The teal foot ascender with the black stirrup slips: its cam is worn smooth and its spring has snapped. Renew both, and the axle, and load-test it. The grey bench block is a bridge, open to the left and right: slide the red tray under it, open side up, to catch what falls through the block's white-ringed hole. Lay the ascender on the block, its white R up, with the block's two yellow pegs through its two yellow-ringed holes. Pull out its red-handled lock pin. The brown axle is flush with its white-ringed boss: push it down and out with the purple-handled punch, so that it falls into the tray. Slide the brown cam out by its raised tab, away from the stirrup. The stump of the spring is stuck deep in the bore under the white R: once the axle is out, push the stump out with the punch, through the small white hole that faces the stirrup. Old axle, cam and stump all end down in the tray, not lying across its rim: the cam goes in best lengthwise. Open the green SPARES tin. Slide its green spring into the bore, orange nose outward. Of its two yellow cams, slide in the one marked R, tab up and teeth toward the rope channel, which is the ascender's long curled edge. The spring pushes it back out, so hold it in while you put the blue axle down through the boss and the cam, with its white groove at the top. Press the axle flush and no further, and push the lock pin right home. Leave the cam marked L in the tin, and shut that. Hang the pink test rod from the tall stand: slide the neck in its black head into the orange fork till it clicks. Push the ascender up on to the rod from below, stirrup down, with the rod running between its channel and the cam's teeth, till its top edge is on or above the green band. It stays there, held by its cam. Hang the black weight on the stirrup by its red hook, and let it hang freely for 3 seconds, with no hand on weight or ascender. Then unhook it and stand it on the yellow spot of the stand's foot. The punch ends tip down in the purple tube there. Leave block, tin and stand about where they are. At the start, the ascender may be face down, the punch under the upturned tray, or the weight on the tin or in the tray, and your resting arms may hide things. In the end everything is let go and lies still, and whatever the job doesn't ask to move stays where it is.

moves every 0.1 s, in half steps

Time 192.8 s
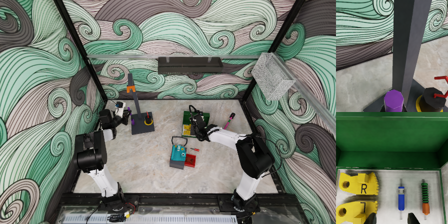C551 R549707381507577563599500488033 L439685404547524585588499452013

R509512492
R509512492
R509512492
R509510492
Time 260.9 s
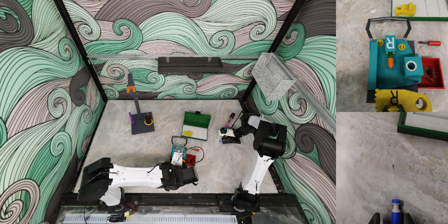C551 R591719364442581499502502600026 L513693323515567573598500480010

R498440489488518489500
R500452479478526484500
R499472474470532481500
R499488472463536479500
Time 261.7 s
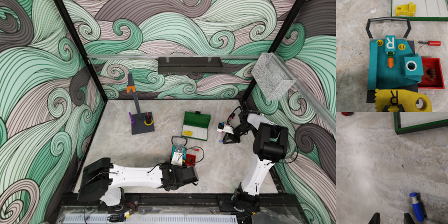C551 R589713359452587492532526591026 L513693323515567573598500480010

R503492482469544471500
R503492482469544471500
R504492483471546470500
R504492483472546468500
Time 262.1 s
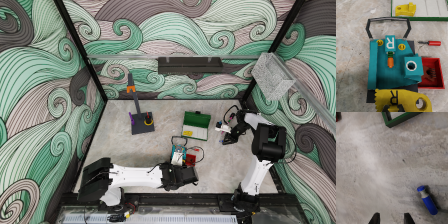C551 R588713357460591486552535578026 L513693323515567573598500480010

R505490488477546467500
R505488490478546466500
R506488492481546466500
R506490492482546465500
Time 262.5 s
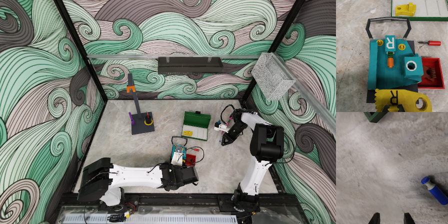C551 R587713355468593481571536560026 L513693323515567573598500480010

R507488496484546464500
R506486498487548464500
R507486499488548462500
R508484503491548463500
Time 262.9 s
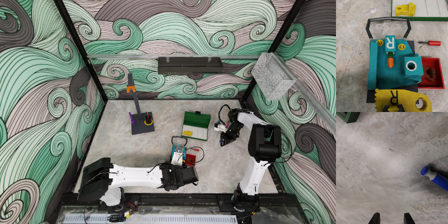C551 R587713353478595477586530540026 L513693323515567573598500480010

R510482505495548461500
R508482509497548460500
R508480512500548460500
R508480512503548460500
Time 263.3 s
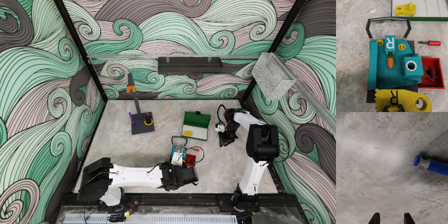C551 R586713352488596474597518519026 L513693323515567573598500480010

R509480513505550461500
R510480515505550461500
R509480516508550461500
R507478517510548460500
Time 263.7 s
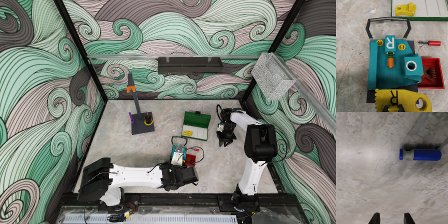C551 R586713352497596473600502497026 L513693323515567573598500480010

R507480517513548460500
R507480520513548460500
R510480521515550460500
R508480522518550460500
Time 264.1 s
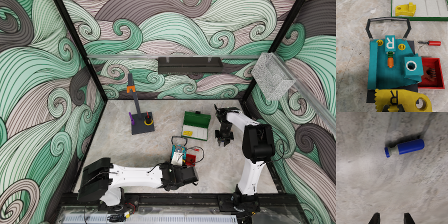C551 R585712352507596474596487475026 L513693323515567573598500480010

R510484521518550460500
R508484522521548460500
R510484523521548460500
R508486525524548460500
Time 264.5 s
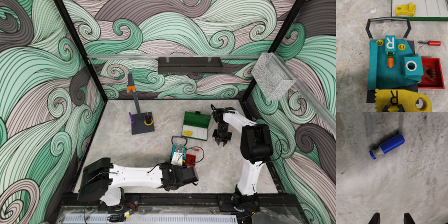C551 R584711352516596476585474454026 L513693323515567573598500480010

R508486525527548461500
R508488525527548461500
R510490526528548462500 L500508503
R511490528530548461500 L497516505500498500491
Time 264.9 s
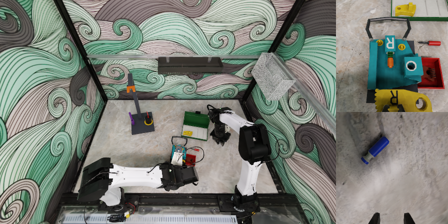C551 R583711353525595479569468435026 L513693323515567573598500480010

R511492528531546462500 L498526507
R509492529531546462500 L497536505
R509494532534546463500 L492548507
R509492532535546464500 L491556508500496506491
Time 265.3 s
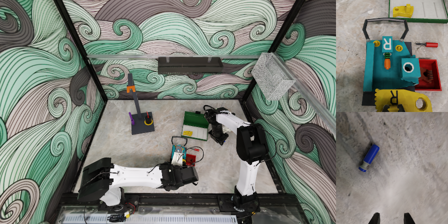C551 R582710355533593483549467419026 L514694323517566573598497480010

R511492533538544464500 L492556509498496507491
R509492535538544464500 L494552511498496507491
R509492537541542464500 L492542515500498506491
R509492540542542466500 L489536518
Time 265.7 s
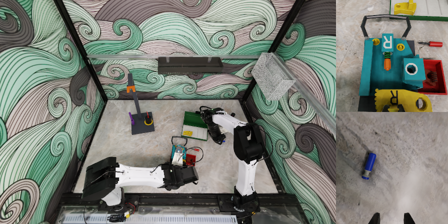C551 R581710357542590486527473408026 L514698325516566574598497481010

R508490543545540466500 L489534515500500506491
R508488549546540468500 L491532514498500507491
R511492552543536470500 L492532507498500507491
R514494549540530473500 L491532502497500508491
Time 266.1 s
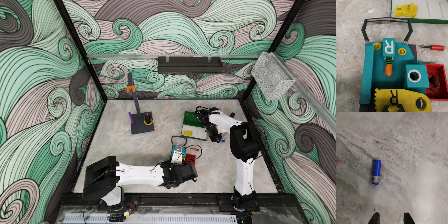C551 R581710360549587491507486401026 L514698327516565574598497481010

R517496544536524477500 L490532501497500508491
R514496538530518479500 L490530501497500505491
R513498536525510483500 L490528501497500505491
R516502534519506486500 L490530501497500505491
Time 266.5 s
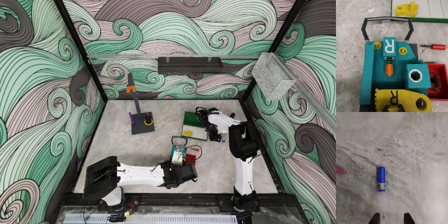C551 R582711362552585493498493400026 L514699327516565574598498481010

R519504531518502487500 L492526499497500505491
R518504527515500487500 L496518498
R517502522512500487500 L499508498
R516502518509500486500
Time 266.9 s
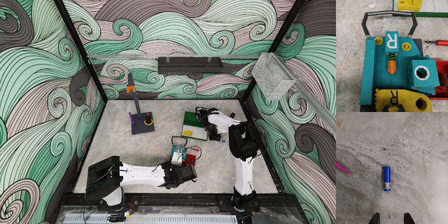C551 R582711364552585495498496400026 L513702327515567573598499481010

R517502517509500486500
R517502517509500486500
R517500517509500486500
R515500514506500489500
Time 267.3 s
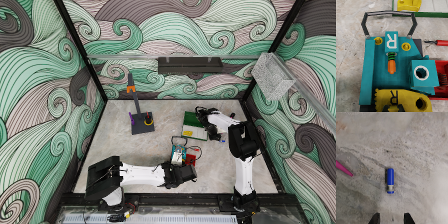C551 R583712365554584497498498400026 L513702327515566573598499481010

R512500508505500490500
R507498505
R504498502
hold
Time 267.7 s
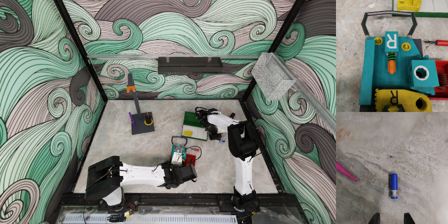C551 R584712366558582499497500400026 L513702327515566573598499481010

hold
hold
hold
R506512498
R513524497
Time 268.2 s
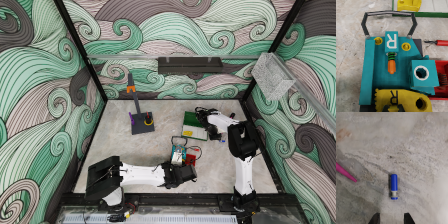C551 R585712365558582498497500400026 L513702327515566573598499481010

R520532496
R521532500
R517524507
R512520511
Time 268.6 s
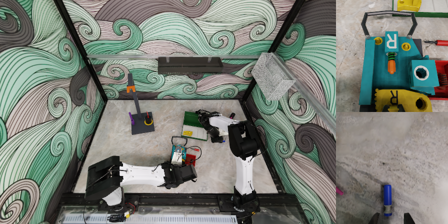C551 R588717364558582497495499400026 L513702327515566573598499481010

R509516511
R509518508
R510516505
R510516505
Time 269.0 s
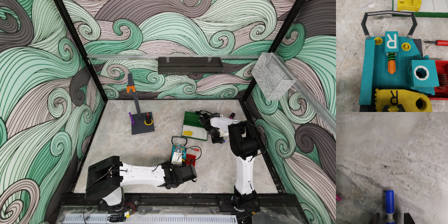C551 R590720364557582498496500400026 L513702327515566573598499481010

R510516505
R510514505
R505510506
R502504506
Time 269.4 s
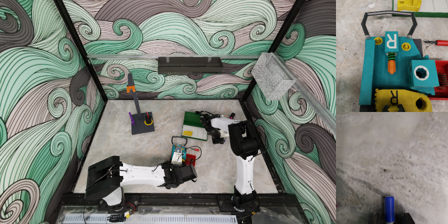C551 R591722364558582498496500400026 L513702327515566573598499481010

R501502504
R501502504
R500502503
hold
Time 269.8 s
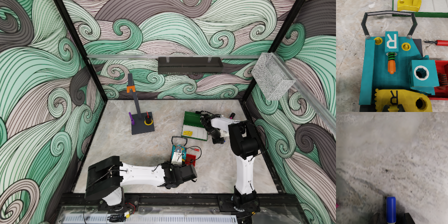C551 R591722365558582498497500400026 L513702327515566573598499481010

hold
hold
R500502500500500503493
R500502500500500503493
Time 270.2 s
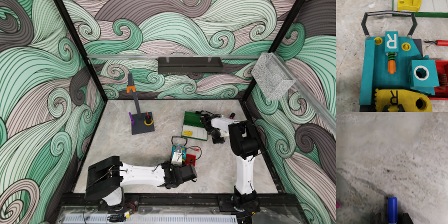C551 R591722365558582499498500400021 L513702327515566573598499481010

R500502500500500503487
R496502498500500503488
R496502498500500503491
R496502495498502504493
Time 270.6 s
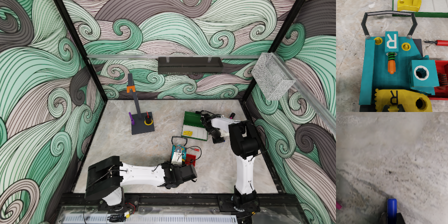C551 R592722366558581500498501400009 L513702327515566573598499481010

R496502495498502504495
R496502495498502504495
R496502495
R496502495
R496502495
R496502495
R497502497
R497502497
R497502497
hold
R497500497
R497502497
R497502497
R497502497
R497502497
R497486497 L498500504
R497470497 L498500507
R492446494498498504491 L499500514
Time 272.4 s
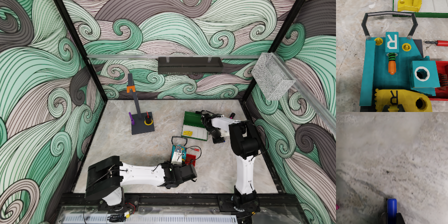C551 R591721364556583497497498400009 L513702328514566573598500481010

R485422495500496506491 L500502518
R468416494502492517491 L506500522
R457414493505490527491 L510500523
R444426485503488537491 L514500525
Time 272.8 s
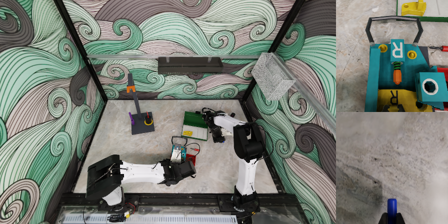C551 R586715361544590494497495400009 L512702331513566574598500482010

R439438479502486541491 L515500527
R436448476499484541491 L514500522
R437454473499484541491 L516500521
R437456470497484542491 L515500514
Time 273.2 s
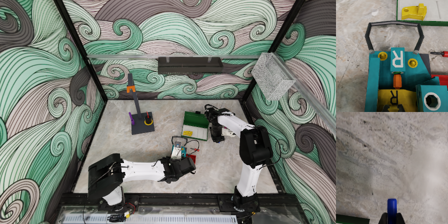C551 R576709357520598493502492400009 L513702334513566574598500482010

R437456467499484544491 L514500509
R435456469500484545491 L512500508
R437456467500484545491 L512500508
R435456469500484545491 L512500508
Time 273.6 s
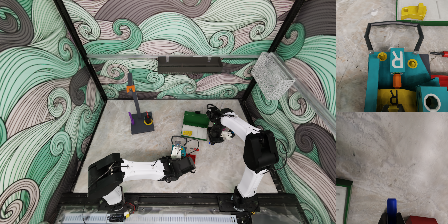C551 R566705351495599489509490401009 L513702334513566574598500482010

R435456469500484545491 L512500508
R435456469501484547491 L512500508
R435456469501486547491 L512500508
R433456469502486548491 L512500508
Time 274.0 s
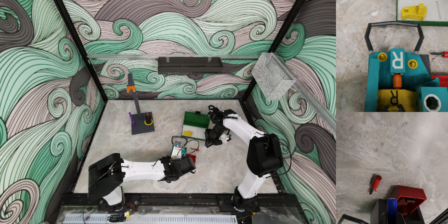C551 R556701345471594484516488402009 L513702334513566574598500482010

R431456470502486548491 L514500507
R431456470504484550491 L514500507
R429454474505486551491 L512500508
R429454474508486552491 L514500507
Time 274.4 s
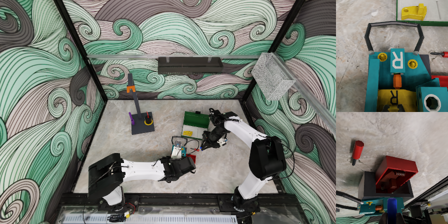C551 R547697339450583478522488403009 L513702334513566574598500482010

R425452475509486553491 L512500508
R426452477509486553491 L514500507
R430454481511488549491 L514500507
R444460488511490540491 L512500508
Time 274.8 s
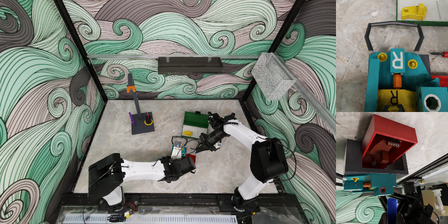C551 R538693334432568473528490404009 L513702334513566574598500482010

R449466494512490532491 L512500508
R455472500514492525491 L512500508
R459478502514492519491 L514500507
R464484502513494515491 L514500507
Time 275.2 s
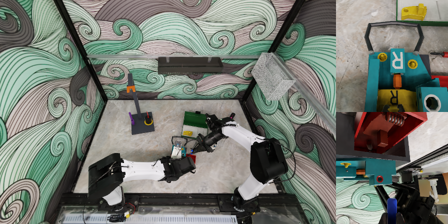C551 R532691332426560471531494405009 L513702334513566574598500482010

R467484505512496514491 L512500508
R474486507511498509491 L514500507
R475488508511498506491 L514500507
R477492510511498504491 L514500507
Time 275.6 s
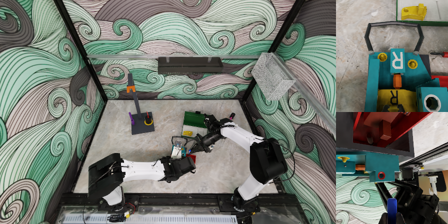C551 R530690332423558471532495405009 L513702334513566574598500482010

R475494508511498504491 L514500507
R481496509511498504491 L512500505
R485496508510498502491 L512500505
R489494509510498502491 L514500507
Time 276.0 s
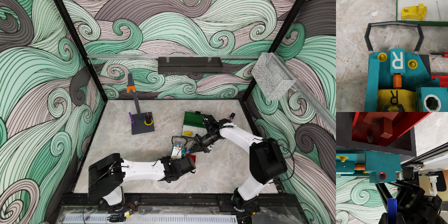C551 R528691332423557471532495405009 L513702334513566574598500482010

R490492506510498502491 L512500505
R490492506510498502491 L512500505
R490494506510498502491 L512500508
R491494505508498501491 L514500507
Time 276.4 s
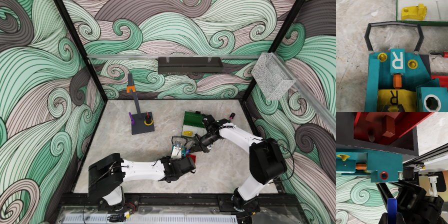C551 R527691332423557472532497405009 L513702334513566574598500482010

R495494504507498502492 L512500505
R498494504 L511500506
R501494504 L512500505
R501494504 L514500507
R500494503 L514500507
R500494503 L512500505
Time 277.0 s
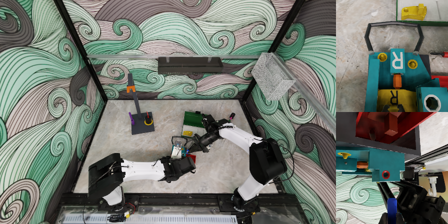C551 R527690332423557472533498405009 L513702334513566574598500482010

R500496503 L511500506
R500496503 L512500505
L512500505
L512500505
L511500506
L514500507
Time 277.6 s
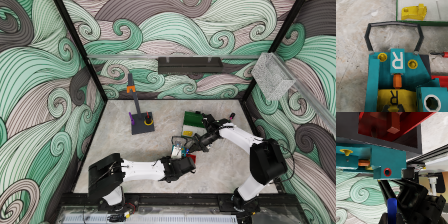C551 R527690333423557473533499406009 L513702334513566574598500482010

L512500505
L512500505
L512500505
L515500505
L518500505
L521500506
L522500504
L521500503
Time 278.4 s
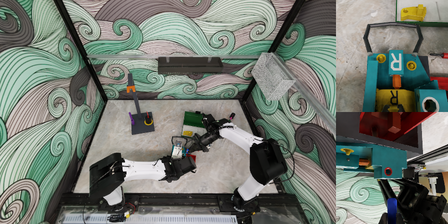C551 R527690333423557473533500406009 L513702335513566574598501482010

L518500503
L518500503
L517500501
L517500501
L517500501
L517500501
L517500501
L517500501
L517500501
L517500501
L517500501
L517500501
R492502499 L517500501
R483502499 L517500501
R485502498 L517500501
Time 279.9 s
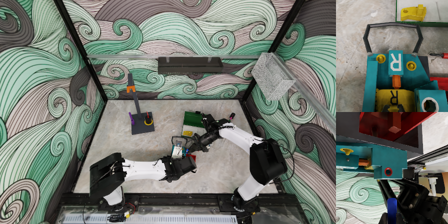C551 R526690333423557473533500406009 L514702335513566574598501482010

R482504500 L517500501
R483506502 L517500501
R479508503 L517500501
R482510500 L517500501
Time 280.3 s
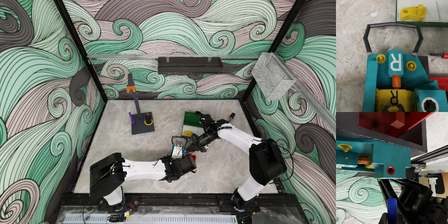C551 R524690333423557473534500406009 L514702335513566574598501482010

R483514502 L517500501
R487520503 L517500501
R490520501 L517500501
R493522498 L517500501
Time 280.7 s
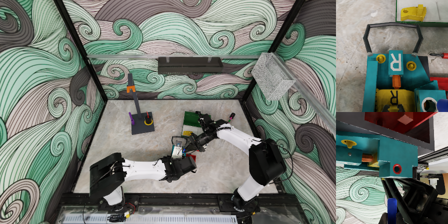C551 R522690333422557474533502406009 L514702335513566574598501482010

R495522497495502497492 L517500501
R496522495493502495492 L517500501
R498522494493502495492 L517500501
R499522493493500495492 L517500501
